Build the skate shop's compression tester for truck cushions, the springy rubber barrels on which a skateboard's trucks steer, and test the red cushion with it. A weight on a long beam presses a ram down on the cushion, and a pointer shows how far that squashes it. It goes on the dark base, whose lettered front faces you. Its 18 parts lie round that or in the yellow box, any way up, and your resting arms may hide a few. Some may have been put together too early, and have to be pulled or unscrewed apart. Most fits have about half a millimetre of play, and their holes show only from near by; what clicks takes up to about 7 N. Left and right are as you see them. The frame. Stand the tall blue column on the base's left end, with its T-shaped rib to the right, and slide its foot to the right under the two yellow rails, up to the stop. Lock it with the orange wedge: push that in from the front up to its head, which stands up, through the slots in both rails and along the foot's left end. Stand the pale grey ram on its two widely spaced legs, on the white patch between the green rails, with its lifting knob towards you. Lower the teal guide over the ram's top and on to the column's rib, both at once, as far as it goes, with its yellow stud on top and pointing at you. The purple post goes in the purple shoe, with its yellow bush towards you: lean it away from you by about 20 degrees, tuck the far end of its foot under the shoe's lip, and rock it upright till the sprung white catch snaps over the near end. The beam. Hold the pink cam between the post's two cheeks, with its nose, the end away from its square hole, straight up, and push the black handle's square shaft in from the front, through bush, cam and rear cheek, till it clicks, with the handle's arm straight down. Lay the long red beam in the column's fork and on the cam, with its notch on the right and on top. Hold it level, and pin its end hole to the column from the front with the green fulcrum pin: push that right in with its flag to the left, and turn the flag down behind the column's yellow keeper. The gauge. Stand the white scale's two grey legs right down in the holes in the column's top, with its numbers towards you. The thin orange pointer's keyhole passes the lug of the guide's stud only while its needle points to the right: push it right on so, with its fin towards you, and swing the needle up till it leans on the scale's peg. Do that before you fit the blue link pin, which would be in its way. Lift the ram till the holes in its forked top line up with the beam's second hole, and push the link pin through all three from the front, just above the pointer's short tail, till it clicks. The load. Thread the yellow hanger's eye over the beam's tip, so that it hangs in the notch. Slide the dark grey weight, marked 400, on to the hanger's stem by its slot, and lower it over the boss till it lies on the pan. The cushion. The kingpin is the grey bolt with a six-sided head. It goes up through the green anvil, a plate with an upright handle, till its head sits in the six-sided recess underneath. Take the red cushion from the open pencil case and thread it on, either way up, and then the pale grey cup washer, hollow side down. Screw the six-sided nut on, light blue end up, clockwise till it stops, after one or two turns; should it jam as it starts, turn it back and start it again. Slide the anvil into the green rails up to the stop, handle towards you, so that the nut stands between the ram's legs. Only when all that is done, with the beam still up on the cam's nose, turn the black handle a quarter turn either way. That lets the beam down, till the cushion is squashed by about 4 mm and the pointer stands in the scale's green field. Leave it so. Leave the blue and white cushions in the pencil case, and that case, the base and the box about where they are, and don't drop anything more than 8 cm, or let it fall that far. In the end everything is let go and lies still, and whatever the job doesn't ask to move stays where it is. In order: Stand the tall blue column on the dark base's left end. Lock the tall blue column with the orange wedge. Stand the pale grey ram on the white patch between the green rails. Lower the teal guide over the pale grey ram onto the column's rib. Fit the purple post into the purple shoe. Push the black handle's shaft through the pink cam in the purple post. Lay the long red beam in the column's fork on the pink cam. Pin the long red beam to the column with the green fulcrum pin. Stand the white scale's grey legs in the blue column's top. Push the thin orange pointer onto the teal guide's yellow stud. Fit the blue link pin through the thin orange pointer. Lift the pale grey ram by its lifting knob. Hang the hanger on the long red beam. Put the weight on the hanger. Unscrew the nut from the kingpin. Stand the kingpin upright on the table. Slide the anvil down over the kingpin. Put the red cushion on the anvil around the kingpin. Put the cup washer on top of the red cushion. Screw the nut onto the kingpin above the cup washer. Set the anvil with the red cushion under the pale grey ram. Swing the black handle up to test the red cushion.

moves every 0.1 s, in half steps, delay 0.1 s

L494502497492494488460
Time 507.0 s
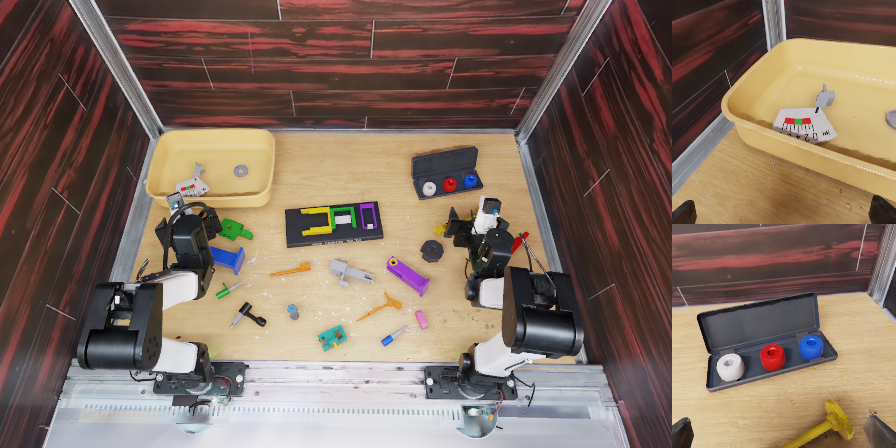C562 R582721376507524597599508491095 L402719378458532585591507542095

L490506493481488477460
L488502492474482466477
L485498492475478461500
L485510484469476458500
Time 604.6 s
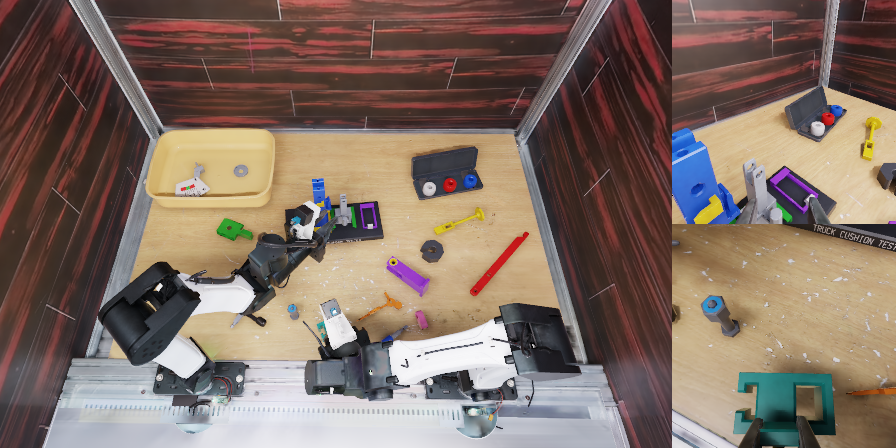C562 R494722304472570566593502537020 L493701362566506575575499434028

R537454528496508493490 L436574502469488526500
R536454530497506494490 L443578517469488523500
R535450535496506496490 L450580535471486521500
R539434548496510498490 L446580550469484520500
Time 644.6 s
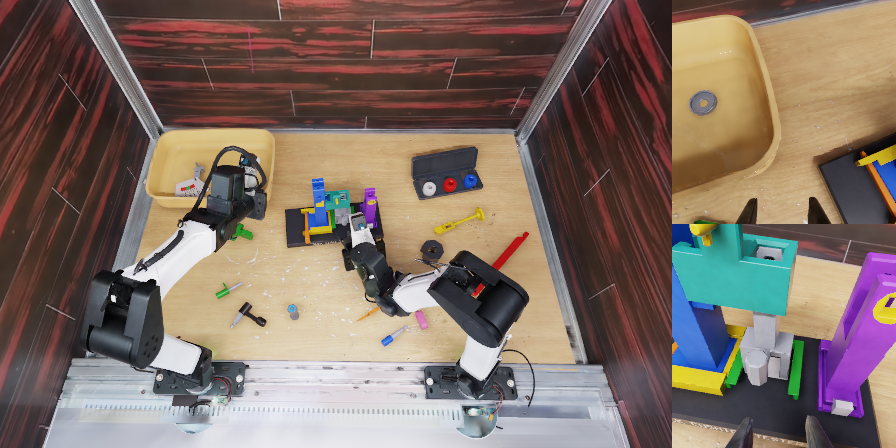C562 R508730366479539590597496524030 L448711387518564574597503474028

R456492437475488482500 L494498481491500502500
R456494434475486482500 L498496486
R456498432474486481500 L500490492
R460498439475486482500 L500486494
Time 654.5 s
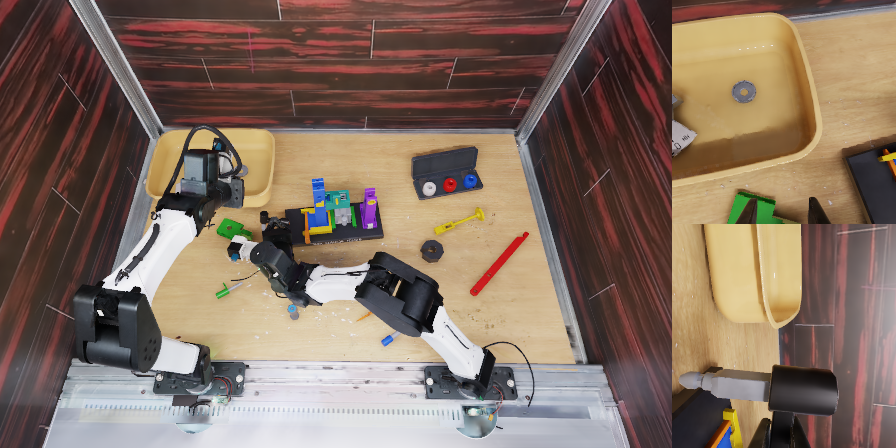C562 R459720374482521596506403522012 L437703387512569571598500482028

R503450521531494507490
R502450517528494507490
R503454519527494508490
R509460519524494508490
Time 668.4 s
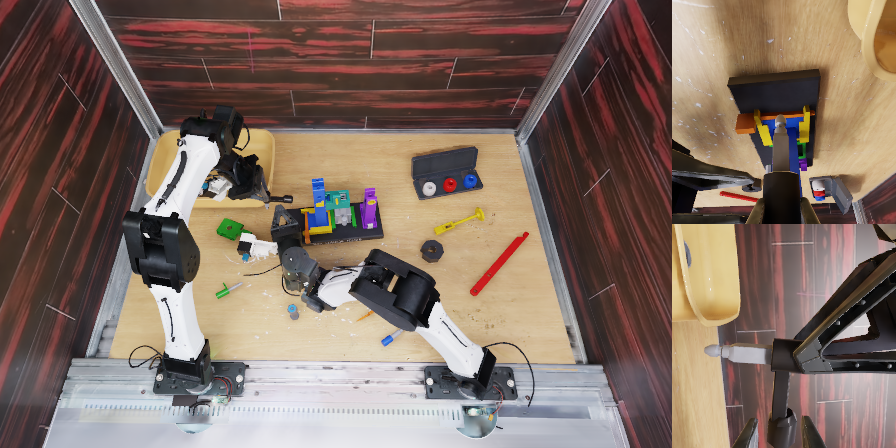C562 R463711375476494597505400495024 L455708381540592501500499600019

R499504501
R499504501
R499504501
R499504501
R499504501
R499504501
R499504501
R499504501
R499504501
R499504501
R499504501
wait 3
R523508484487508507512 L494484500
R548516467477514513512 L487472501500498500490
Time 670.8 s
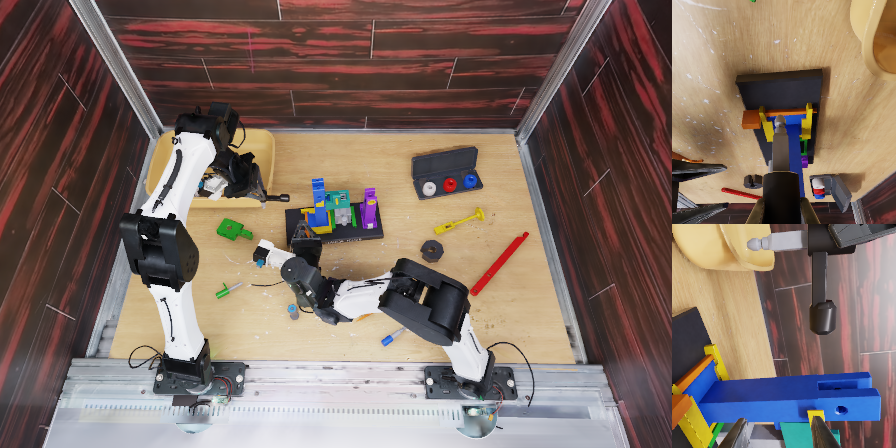C562 R477715364490516598521404518036 L453705380540592501499500600019

R576512449471524521500
R570514455475522517500
R573512449474524519500
R580516445471526519500
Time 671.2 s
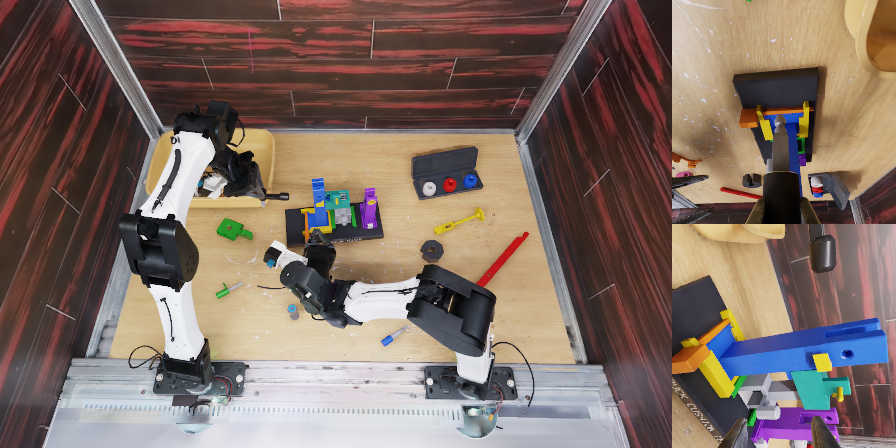C562 R485715358496528596533410528036 L453704380540592501499499600019

R570514452475522515500
R577510448474524516500
R582516441471524519500
R567514449475520515500
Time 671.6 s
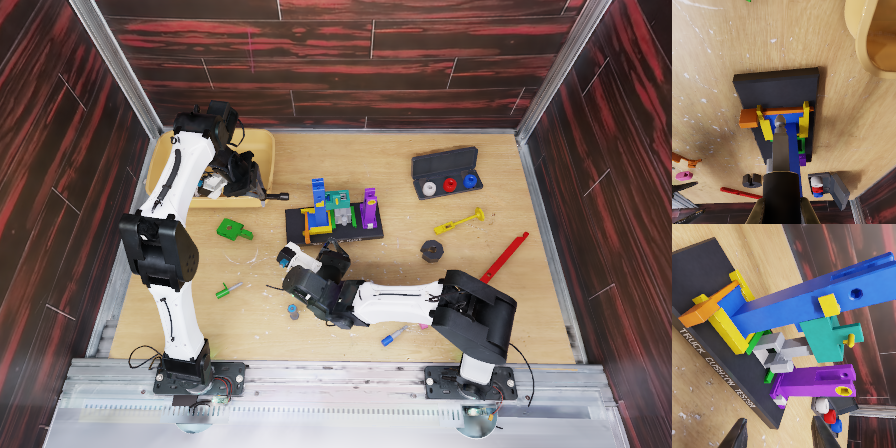C562 R494717351503540592544417535036 L453704380540592501499499600019

R572512445472520517500
R579518441468522518500
R567516449474518516500
R573516444472520517500
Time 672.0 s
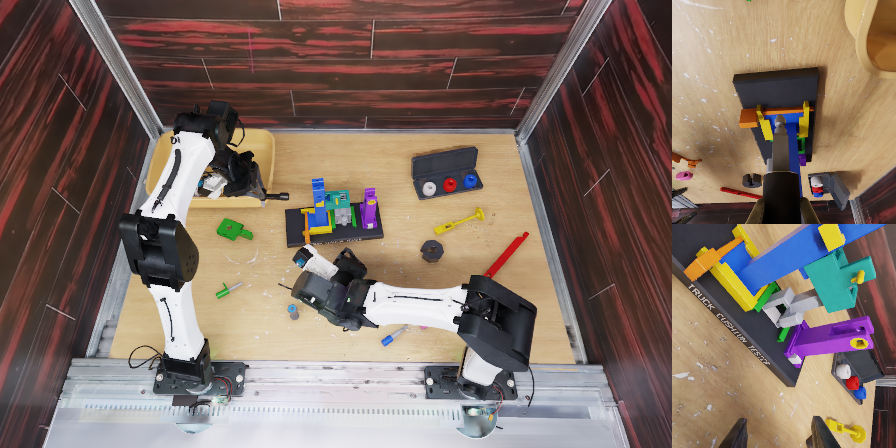C562 R502718345507552585555427540036 L453704380540592501499499600019

R576522438468522518500
R567520446471518513500
R570518443471520516500
R578522440467522517500
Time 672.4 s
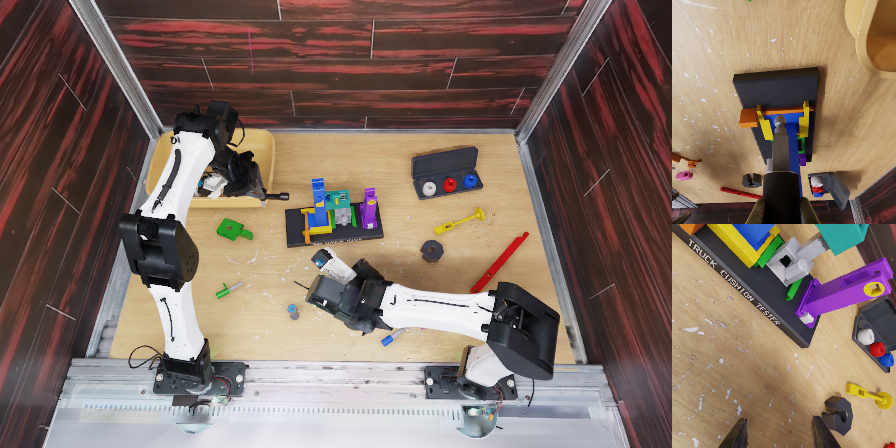C562 R510719338508563577566438543036 L453704380540592501499499600019

R570522449473518512500
R572520445470520514500
R577524442467524517500
R569522450471520513500
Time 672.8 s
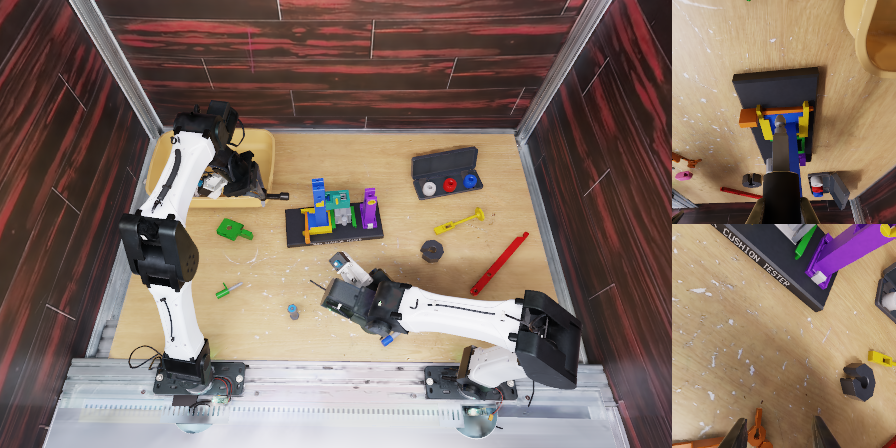C562 R518721331507573568575451545036 L453704380540592501499499600019

R573524446470520514500
R576530441467522514500
R566528450471518510500
R569530445470520511500
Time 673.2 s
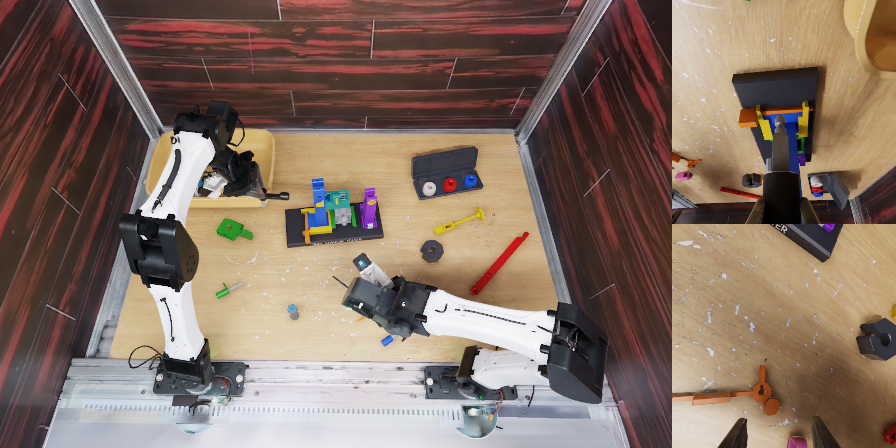C562 R527723324505582557583465543036 L453704380540592501499499600019

R572534442467520514500
R564530449470518511500
R563530447470518511500
R557532447470516511500
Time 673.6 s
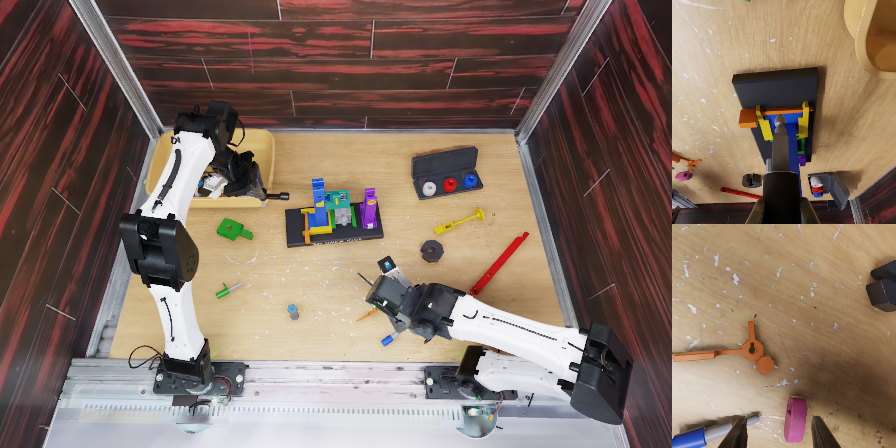C562 R535726319503588547589476539036 L453705380540592501499499600019

R559536446470516511500
R544526457477510508500
R534526460480506505500
R531526463480504502500
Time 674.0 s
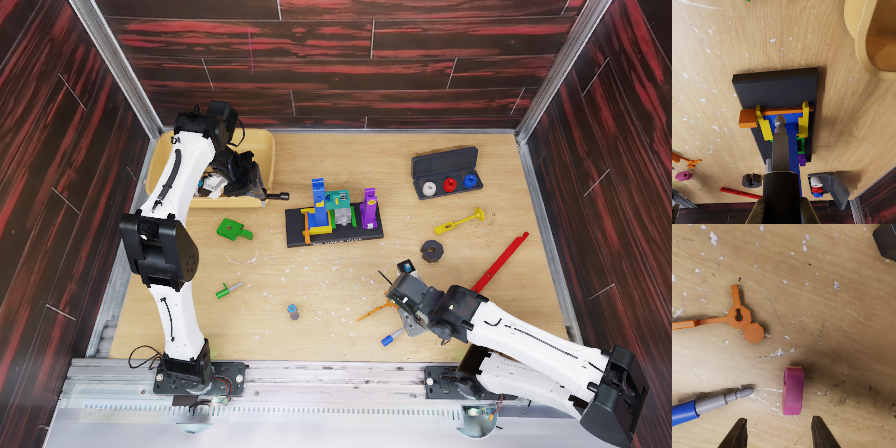C562 R542729314499593536594489532036 L453705380540592501499499600019

R534526466481506503500
R531522469483504502500
R530520470486502502500
R527520470484500501500
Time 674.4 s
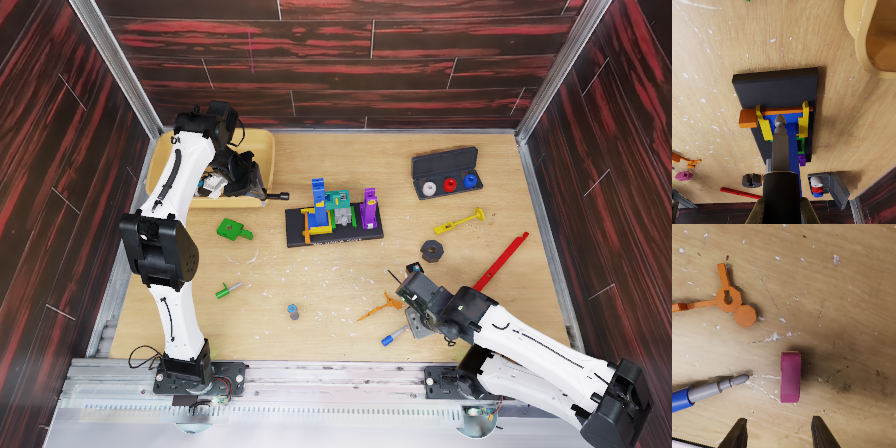C562 R545731311496595530596495529036 L453705380540592501499499600019

R525520471484500501500
R525520471486500499500
R522518471489500500500
R518516475490498498500
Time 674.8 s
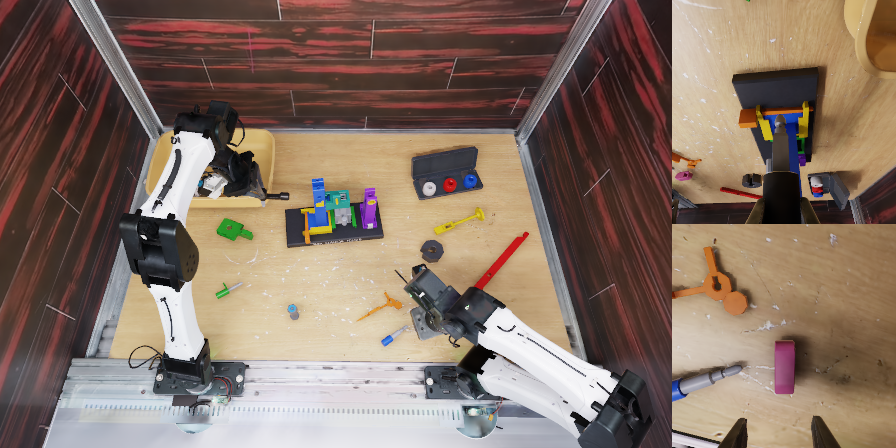C562 R547732310494596526596498527036 L453705380540592501499499600019

R514512479492498497500
R513512482492498497500
R512512484494498497500
R512510484494498497500
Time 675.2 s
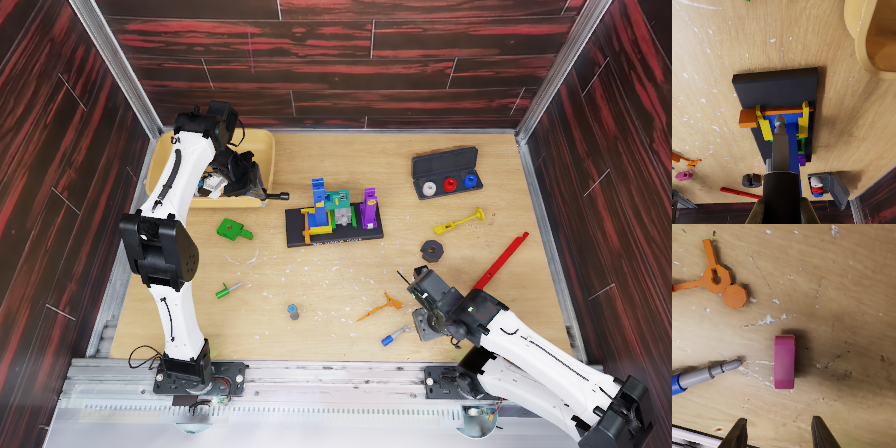C562 R548732309493596526596500527036 L453705380540592501499499600019

R511510485494498497500
R507504490
R504502496
hold
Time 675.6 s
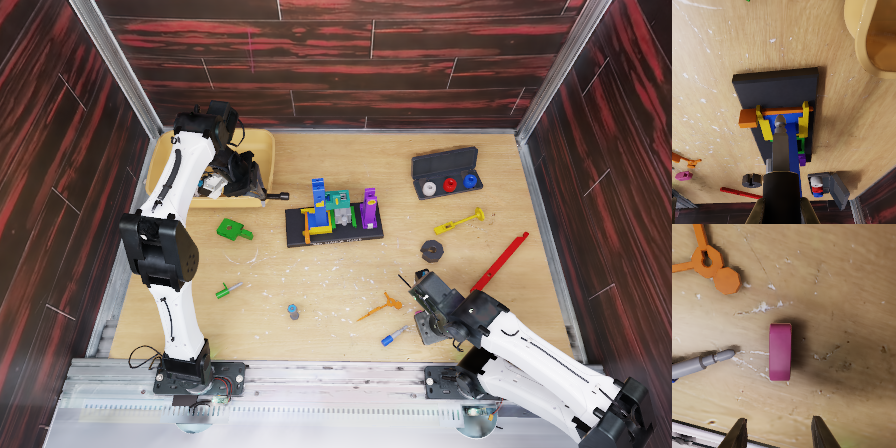C562 R549734307494597523596499528036 L453705380540592501499499600019

hold
hold
hold
R497520506
R495536510
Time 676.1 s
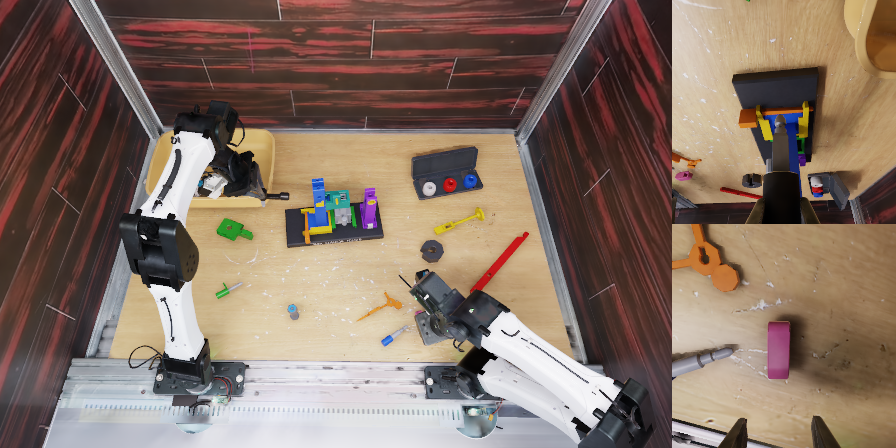C562 R550734307495597522596499528036 L453705380540592501499499600019

R494544514
R489526518
R486520521504500504500
R485516522505500506500
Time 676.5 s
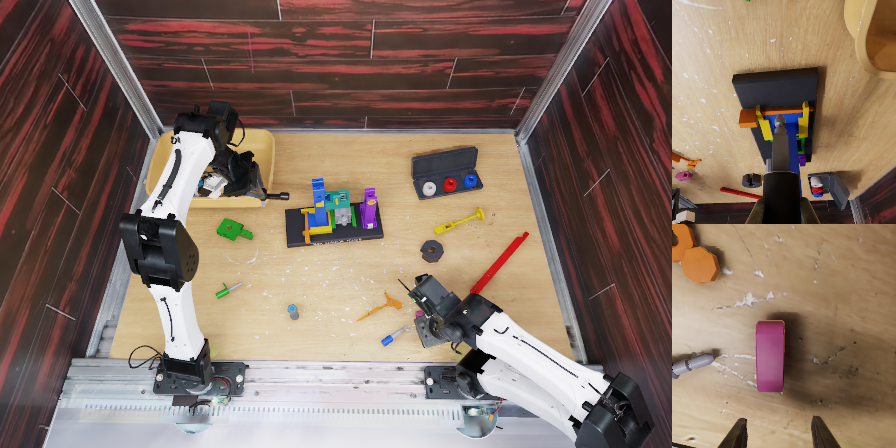C562 R550740307496598521596498527036 L453705380540592501499499600019

R488520516
R489518515
R489516515
R489514515
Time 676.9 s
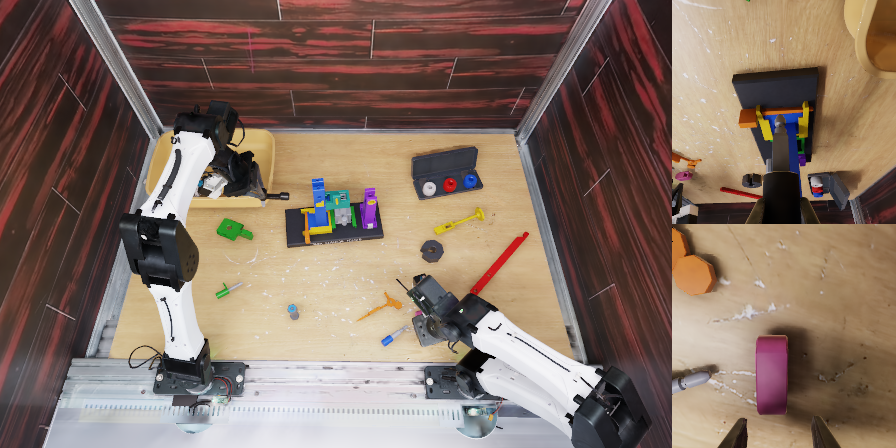C562 R550744308496598521596499527036 L453705380540592501499499600019

R491516514
R490512512
R491506511
R491500511
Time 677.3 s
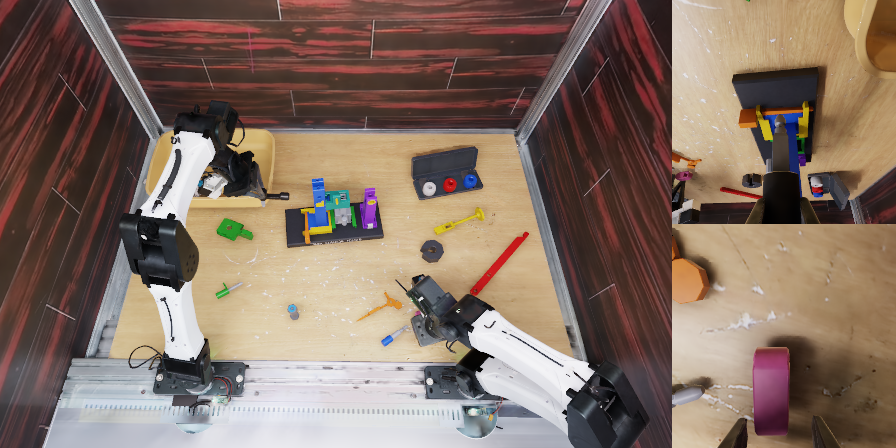C562 R550746308496598521596499527036 L453705380540592501499499600019

R493498510
R495500507
R495500507
R496500504
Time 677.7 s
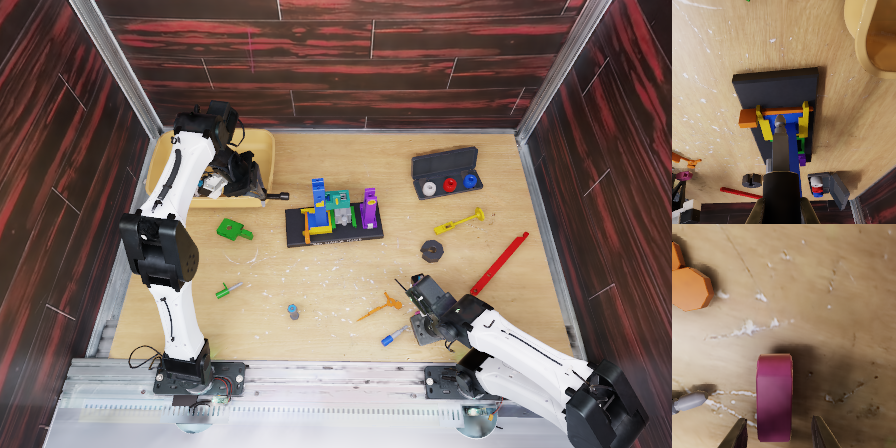C562 R549746309495597522596499527036 L453705380540592501499499600019

hold
hold
hold
hold
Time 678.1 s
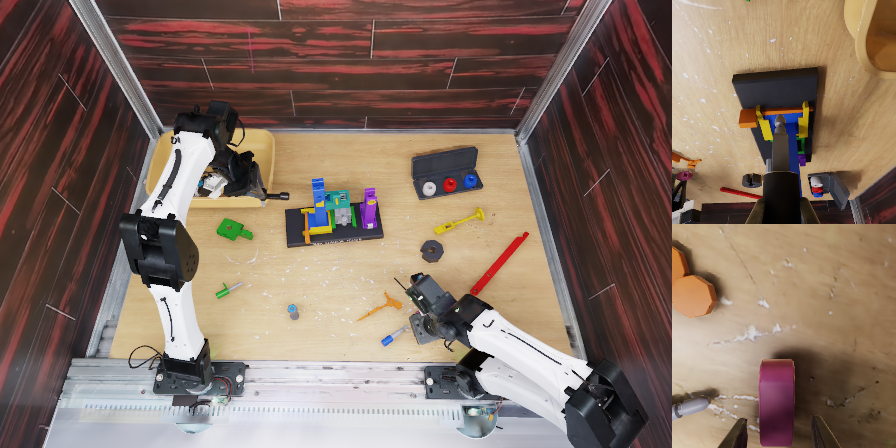C562 R549746310494597523596500527036 L453705380540592501499499600019

R500500500499500499465
R500500500499500499465
R500500500500500500486
R500498500500500500487
